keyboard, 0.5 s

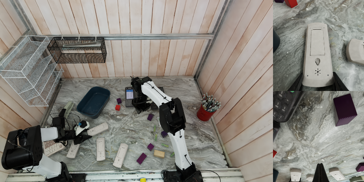R 9 805 498, -14 98 -14, 69 -1 -73, 0. L -307 875 389, 72 60 35, 44 0 -90, 48. Camera 891, -1 77 64, 100 1 0

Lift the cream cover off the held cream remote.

R> f1 L> d4 r27 w1 i1 q1 x13
